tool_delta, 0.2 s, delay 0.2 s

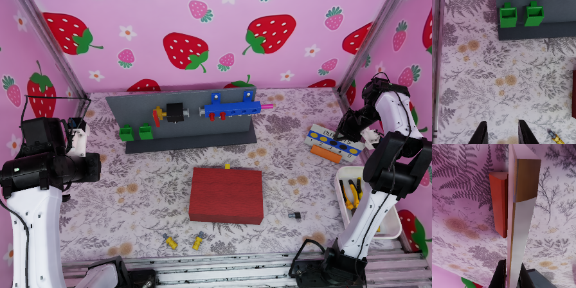R 434 760 530, -21 97 13, -48 1 -88, 12. L -318 610 326, -3 86 50, 100 1 4, 29. Camera 874, 1 84 55, 100 -1 0

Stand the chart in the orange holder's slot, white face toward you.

R502499502499501499521 L500500500500500500501
